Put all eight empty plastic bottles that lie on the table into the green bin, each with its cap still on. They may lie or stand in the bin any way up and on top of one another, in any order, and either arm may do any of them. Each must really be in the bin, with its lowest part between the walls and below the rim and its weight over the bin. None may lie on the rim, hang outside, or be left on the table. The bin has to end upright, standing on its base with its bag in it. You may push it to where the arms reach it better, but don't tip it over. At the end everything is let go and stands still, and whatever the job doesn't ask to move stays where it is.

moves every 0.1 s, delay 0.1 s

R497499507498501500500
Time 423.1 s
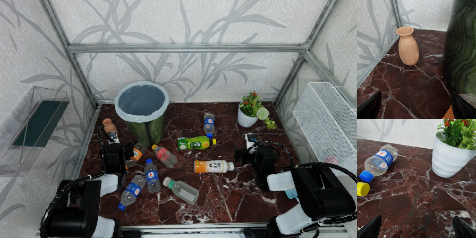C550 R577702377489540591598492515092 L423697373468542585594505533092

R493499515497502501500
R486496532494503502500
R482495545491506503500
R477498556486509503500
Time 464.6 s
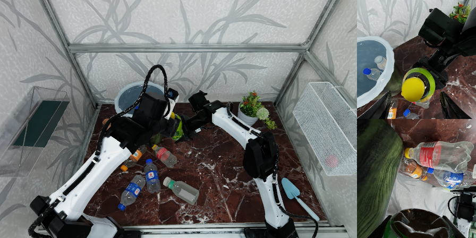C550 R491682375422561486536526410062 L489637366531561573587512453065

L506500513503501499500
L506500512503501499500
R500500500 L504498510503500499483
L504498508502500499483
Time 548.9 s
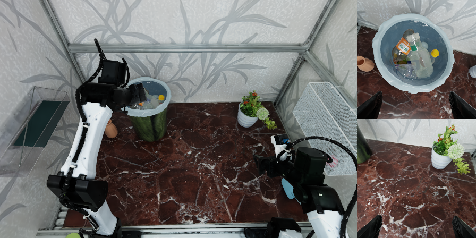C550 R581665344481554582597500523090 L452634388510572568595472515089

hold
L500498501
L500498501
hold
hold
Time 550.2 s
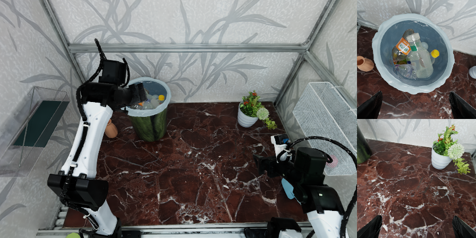C550 R581665344481554582597500523090 L453634388510572568595472515089

hold
hold
hold
hold
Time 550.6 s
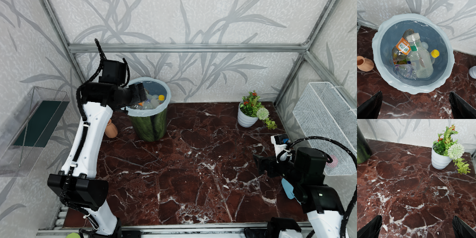C550 R581665344481554582597500523090 L453634388510572568595472515089

done
